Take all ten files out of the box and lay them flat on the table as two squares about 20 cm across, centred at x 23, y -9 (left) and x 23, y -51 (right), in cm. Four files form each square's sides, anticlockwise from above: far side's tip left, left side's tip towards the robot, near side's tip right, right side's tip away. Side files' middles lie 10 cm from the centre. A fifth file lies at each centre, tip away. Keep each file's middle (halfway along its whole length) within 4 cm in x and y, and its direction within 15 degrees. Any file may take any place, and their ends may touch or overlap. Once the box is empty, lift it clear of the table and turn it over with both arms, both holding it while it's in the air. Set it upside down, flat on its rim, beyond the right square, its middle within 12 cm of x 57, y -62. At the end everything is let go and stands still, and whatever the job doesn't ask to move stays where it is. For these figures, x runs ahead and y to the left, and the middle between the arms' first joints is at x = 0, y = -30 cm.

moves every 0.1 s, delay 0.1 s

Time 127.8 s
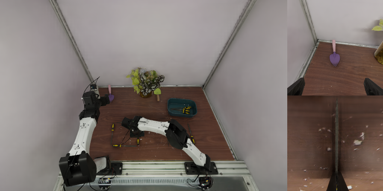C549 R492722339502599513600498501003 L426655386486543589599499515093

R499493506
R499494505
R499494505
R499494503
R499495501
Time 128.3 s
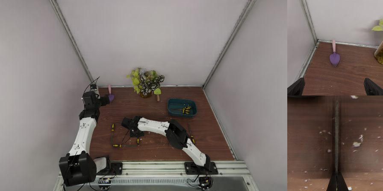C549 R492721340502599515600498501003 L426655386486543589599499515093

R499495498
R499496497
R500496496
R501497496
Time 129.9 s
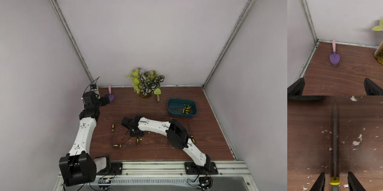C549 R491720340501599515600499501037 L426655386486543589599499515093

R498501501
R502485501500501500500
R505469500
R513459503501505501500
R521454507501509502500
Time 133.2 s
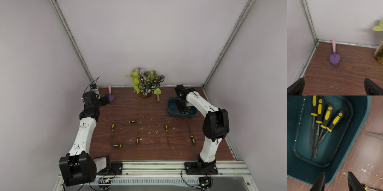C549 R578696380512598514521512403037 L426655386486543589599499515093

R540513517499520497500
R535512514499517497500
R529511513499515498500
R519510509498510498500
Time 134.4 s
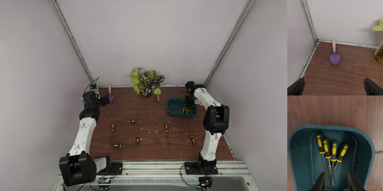C549 R597699390516598512491514401037 L426655386486543589599499515093

R510510502497505498500
R507510500497504498500
R506510499497503497500
R506509499497502497500
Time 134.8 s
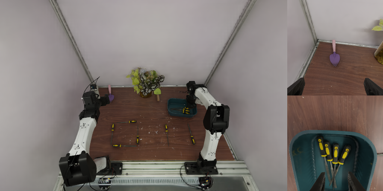C549 R598699391516598512488514402037 L426655386486543589599499515093

R506509499497502497500
R505510499497502498500
R505509499497502498500
R504505499
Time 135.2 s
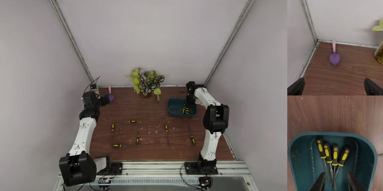C549 R599701391517598510487513402037 L426655386486543589599499515093

R503501500
R501498500
hold
hold
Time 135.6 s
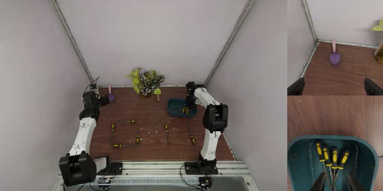C549 R600702391518598509486512402037 L426655386486543589599499515093

hold
R491503508498496500476
R483507517496493500476
R476511524495490501487
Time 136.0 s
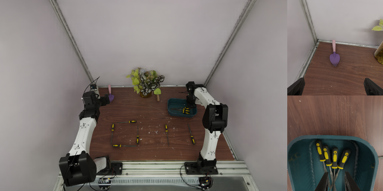C549 R600702391518598509486511402027 L426655386486543589599499515093

R471514522492488501500
R476511509493490501500
R479511506493490501500
R483512502493491501500
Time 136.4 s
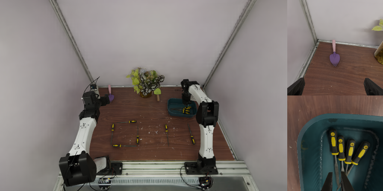C549 R594705401518598506494508401014 L426655386486543589599499515093

R482512508494491501500
R484512503494493501500
R488513498494494501500
R492512495495496501500
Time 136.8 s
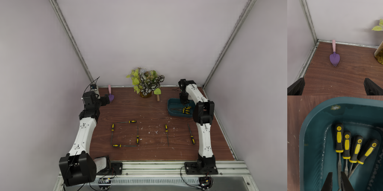C549 R591708404518598504499504400014 L426655386486543589599499515093

R493512497497496502500
R494514498497496502500
R494515498497496502500
R494518499497497502500
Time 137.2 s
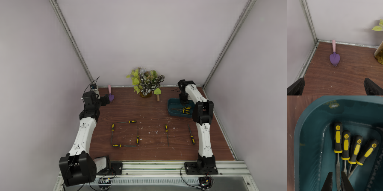C549 R591710403518598502500502400014 L426655386486543589599499515093

R494520499497497502500
R494517499497497502500
R494514498498497502500
R494510498498498502500
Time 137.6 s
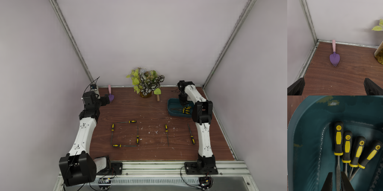C549 R591713403519598501501501400014 L426655386486543589599499515093

R494509498499498502500
R494507499499498502500
R494507499499498502500
R494505499
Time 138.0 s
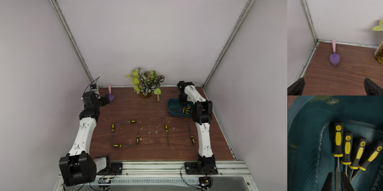C549 R591714403519598500501500400014 L426655386486543589599499515093

R495504499
R496503499
R497501499
R497501499
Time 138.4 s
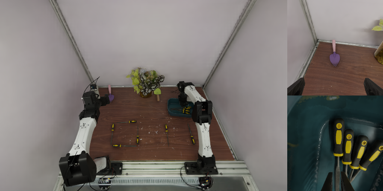C549 R590715403517599500502500400014 L426655386486543589599499515093

R498501499
hold
hold
R502505500
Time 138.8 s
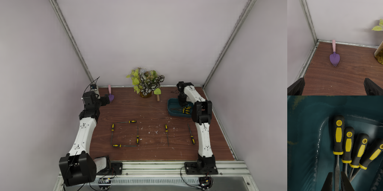C549 R589715403517599500503499400014 L426655386486543589599499515093

R503509500
R503511500
R503509502
R504508503
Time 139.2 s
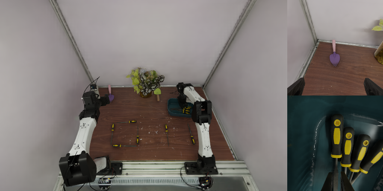C549 R589718402517599499503498400014 L426655386486543589599499515093

R504508503
R505509502
R505507502
R505505503
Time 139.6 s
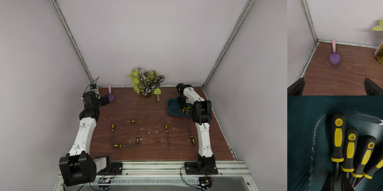C549 R589720402517599499503499400014 L426655386486543589599499515093

R504503502
R504502502
R504502502
R505502502
R505502502
R503502502
R502502502
R502502502
R503502502
R502502501
R502502501
R502502501500500500486
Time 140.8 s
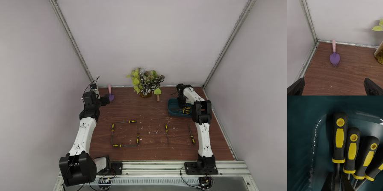C549 R589721402517599500504499400014 L426655386486543589599499515093

R502502500500500500486
R502502499499500500493
R501502499499500500493
R501501499499501500493
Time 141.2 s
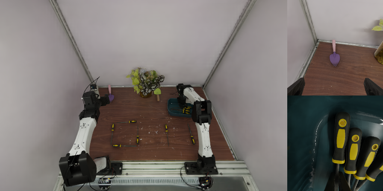C549 R590721403517599500504500400008 L426655386486543589599499515093

hold
R501502500
R501501500
R501501500
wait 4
R502493500500500491493
R503485500500500483493
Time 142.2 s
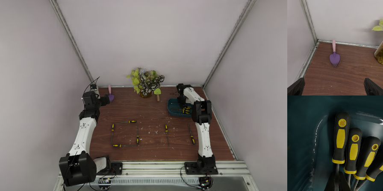C549 R590721403517599500504499400008 L426655386486543589599499515093

R506477499501500476493
R508469497500500471493
R513465496502501468493
R518463495503501467493
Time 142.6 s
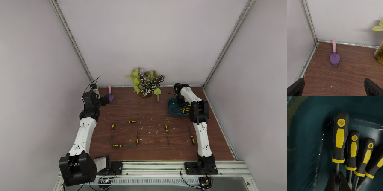C549 R590718405533594501504500400007 L426655386486543589599499515093

R526449493507504476493
R531436494512506485493
R522423492512502493493
R514427493512500496493
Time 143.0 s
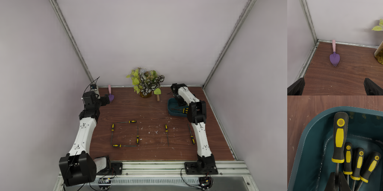C549 R595713404551586503502502400007 L426655386486543589599499515093

R506419494511496499493
R502440491494475496493
R501457491478456492493
R500467492468441490493
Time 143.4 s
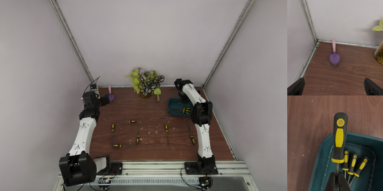C549 R598699404550586511511506401007 L426655386486543589599499515093

R500469493464434489493
R495465484471443493493
R490462473478453497493
R487463465482463501493
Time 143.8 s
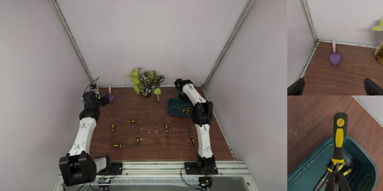C549 R598698401550586508560472425007 L426655386486543589599499515093

R483465466487469505493
R480472468488471506493
R478480466487472506493
R477482466487473507493
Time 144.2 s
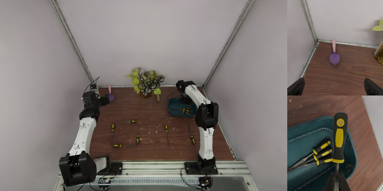C549 R596695391546589504579461453007 L426655386486543589599499515093

R477482467488473508493
R477481465490473509493
R478481464491472509493
R477481463494472510493
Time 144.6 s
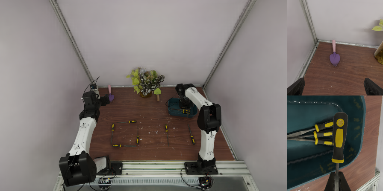C549 R593697382540591499589460477007 L426655386486543589599499515093

R476482465495471511493
R476484465497471511493
R476485467498470512493
R477486466498470512493
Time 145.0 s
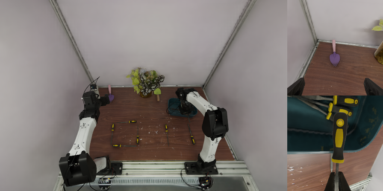C549 R588697370533594497594467505007 L426655386486543589599499515093

R477487468499470512493
R476488468499470512493
R476489467499469512493
R476489467499469512493
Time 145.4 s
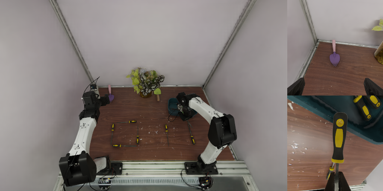C549 R584698358524597499591478535007 L426655386486543589599499515093

R477490467500469511493
R477490468500469511493
R478491467500469512493
R478491468500469512493
